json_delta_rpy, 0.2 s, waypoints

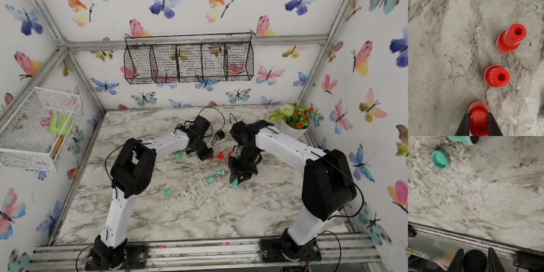R 223 -128 118, -26 29 -92, -9 -96 -28, 25. L 399 -43 38, 19 -44 -88, -91 -41 0, 20. Camera -101 -6 808, 62 -1 -78, -4 -100 -1

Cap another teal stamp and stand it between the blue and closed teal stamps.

{"right": {"position": {"x": 0.2, "y": -0.2, "z": -0.1}, "grip": 0.00}, "left": {"position": {"x": 0.2, "y": -0.1, "z": 9.3}, "rotation": {"roll": 0.0, "pitch": 0.0, "yaw": 0.1}, "grip": 0.46}}
